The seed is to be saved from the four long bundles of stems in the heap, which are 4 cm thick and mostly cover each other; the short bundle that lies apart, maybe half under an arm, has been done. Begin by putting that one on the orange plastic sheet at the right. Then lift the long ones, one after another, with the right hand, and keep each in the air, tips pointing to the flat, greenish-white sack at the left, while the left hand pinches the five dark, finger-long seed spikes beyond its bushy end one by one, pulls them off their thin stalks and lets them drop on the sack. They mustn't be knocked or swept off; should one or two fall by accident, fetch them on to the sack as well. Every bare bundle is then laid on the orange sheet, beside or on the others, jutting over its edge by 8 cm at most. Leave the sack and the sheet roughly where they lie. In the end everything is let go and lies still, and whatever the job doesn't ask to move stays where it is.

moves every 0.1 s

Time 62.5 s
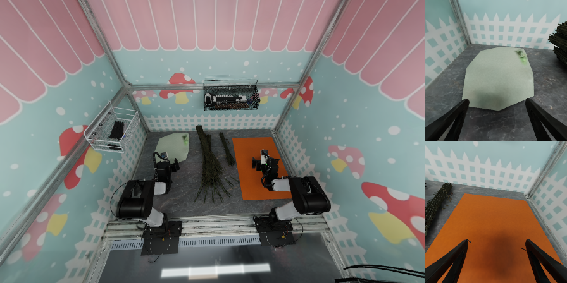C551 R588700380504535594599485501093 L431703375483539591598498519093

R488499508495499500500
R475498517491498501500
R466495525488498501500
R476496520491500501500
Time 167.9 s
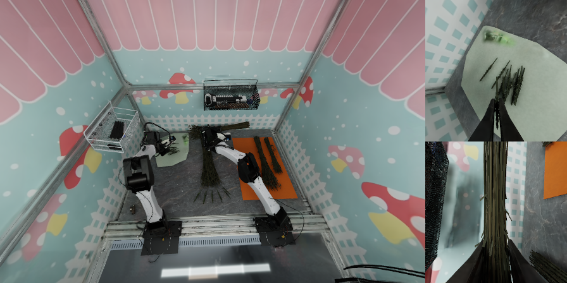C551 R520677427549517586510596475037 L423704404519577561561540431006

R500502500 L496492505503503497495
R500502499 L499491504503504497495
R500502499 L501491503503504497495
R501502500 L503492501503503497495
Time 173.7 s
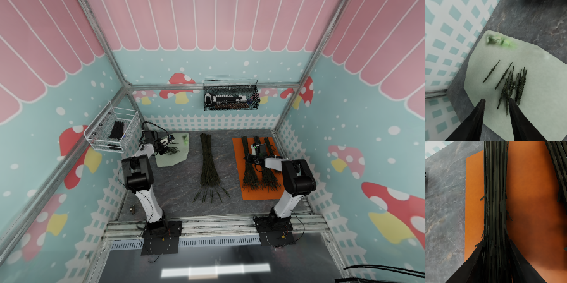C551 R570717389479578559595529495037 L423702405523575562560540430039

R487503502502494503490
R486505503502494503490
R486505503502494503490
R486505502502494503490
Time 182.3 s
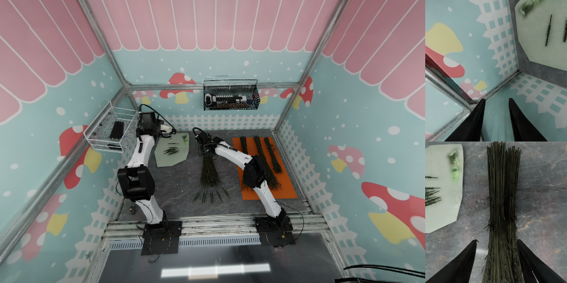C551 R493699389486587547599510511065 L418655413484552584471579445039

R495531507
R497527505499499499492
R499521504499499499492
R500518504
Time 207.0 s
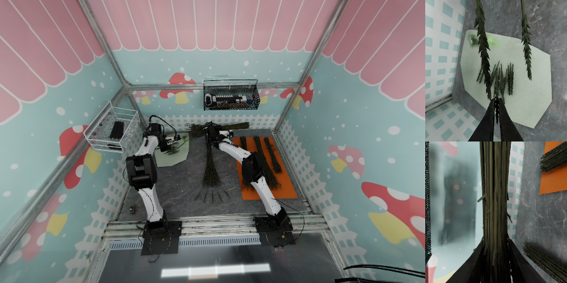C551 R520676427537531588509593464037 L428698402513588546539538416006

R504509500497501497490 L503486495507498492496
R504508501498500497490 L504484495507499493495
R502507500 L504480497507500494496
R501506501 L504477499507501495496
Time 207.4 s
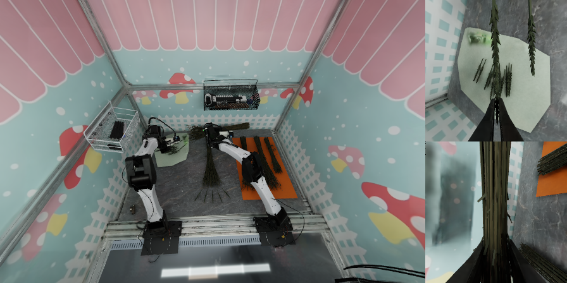C551 R521679427538532587512591461037 L428700401515587547542537417006

L503477499507501496496
R499498501 L504478498506501496495
R499498501 L504478497506501496495
R499498501 L503481498505501497496
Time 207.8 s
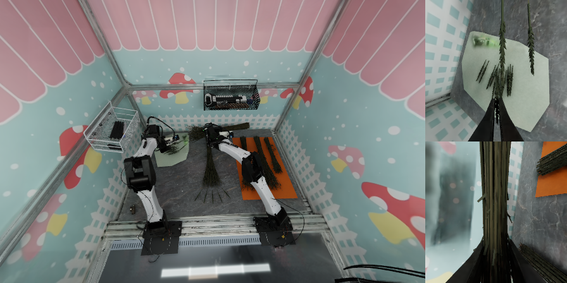C551 R521679427538532587513591461037 L428696401517585550543539419006

R499498501 L503488499503501498495
L502498500
L501504499
L500505499
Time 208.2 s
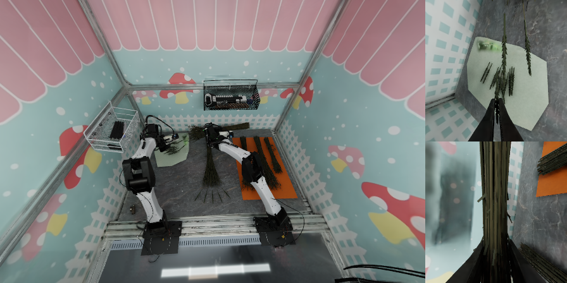C551 R521679427538531587512592462037 L428693401518583552543541420006

L500505499
L500504499
L500504499
L500504500
L499503500
L499503500
L500503500
L500503500499500500534
L500503500499500500534
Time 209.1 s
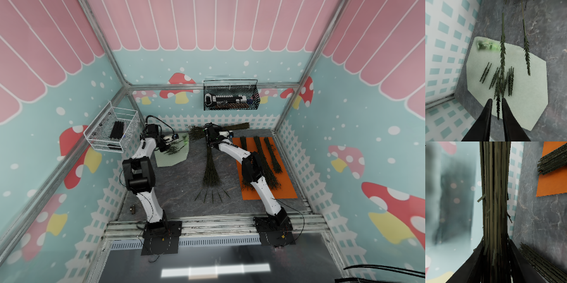C551 R521679427538531587512592462037 L429693401519583552543541419027

L512510506499502499523
L524517512500505499500
L527518514500505498500
L536507518501505499500
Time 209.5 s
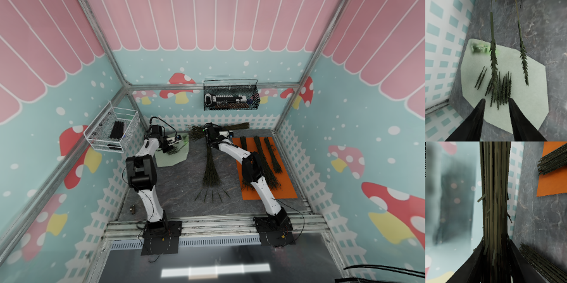C551 R521678427538531587512592462037 L434699402521585549541538417038

L538494521502502499500
L530486521504501500500
L523483517504499500495
L516486512502498501495
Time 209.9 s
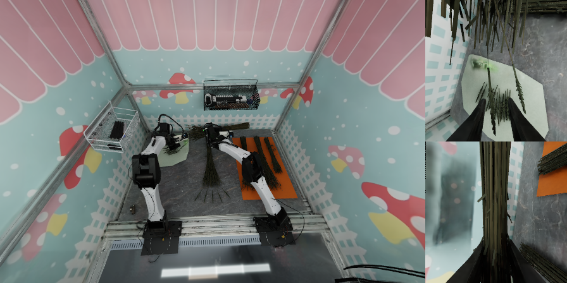C551 R521678427538531587512592462037 L444697406524583550539539416037

L510491508501498501487
L506494506500499501489
L504497503499499501471
L502497503500499502477
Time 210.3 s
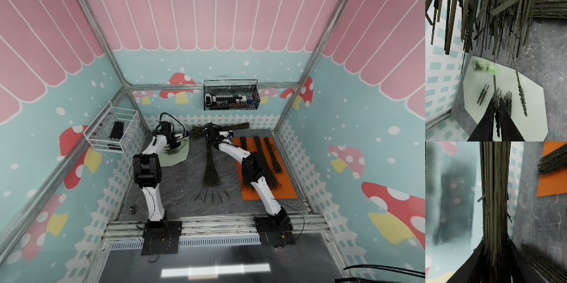C551 R521678427538531587512592462037 L445695408523583550540539417008

L502497503500499502493
L503497502
L503497502
L503498502
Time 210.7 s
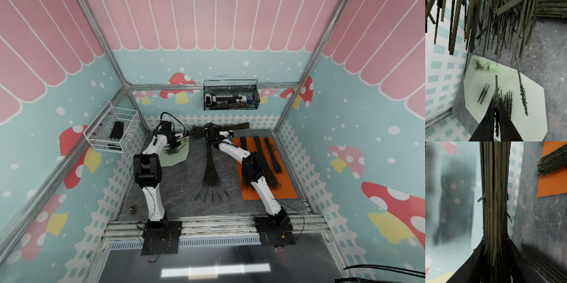C551 R521678427538531587512592462037 L445695408521584550541539418005

R500501500499499501490 L491497492501500501496
R500501500499498502490 L482497485500499501496
R500501500499497502490 L475496479500498502496
R499500500500497503490 L478494481
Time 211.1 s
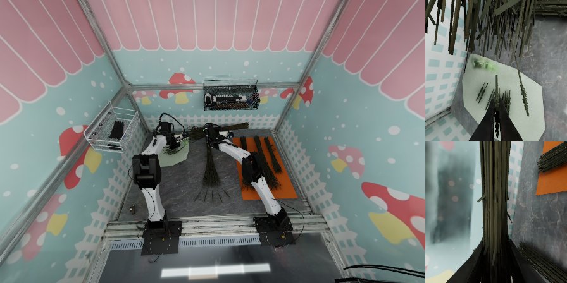C551 R520679427536533587513591461036 L444696407521584550542538418005

R502498500500498503490 L474493483500498503496
R507494500 L473491485501498503496
R509493500500500501490 L472491484501497503496
R510493500500500501490 L470492484501496503496
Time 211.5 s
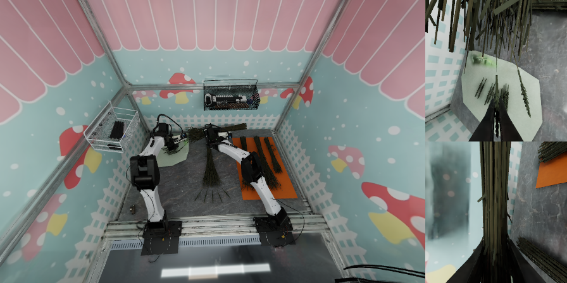C551 R517682427531534589511591461037 L441696403521584549541538417005

R513490500 L470491486501496503496
R514487500 L470489488501496503496
R509486500501500500490 L474487490502496503496
R496490496 L484488490502499502496
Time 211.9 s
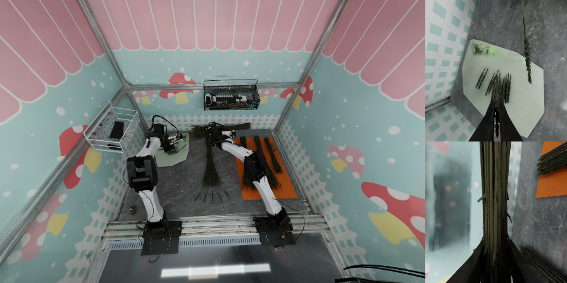C551 R524679429535534587509592461037 L434696402517585550544538419005

R488496494500496501490 L487488489
R486501495500496501490 L490490490
R489505497500497501490 L491491491
R495504500 L493491492
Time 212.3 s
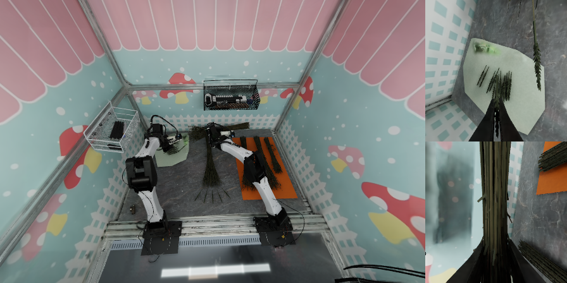C551 R521679427533534588511591461037 L433695401517585550544539419005

R499502503 L494491492
R500500503 L494491492
R500501503 L494491492
L495491494
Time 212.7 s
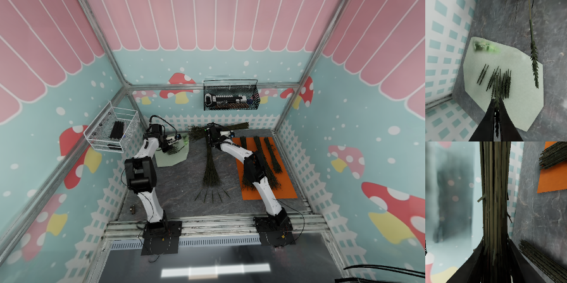C551 R520678427531534589510592462037 L431694400516585550544540419005

L498494497
L501498499
R501502500 L502502499
R501502500 L502503500
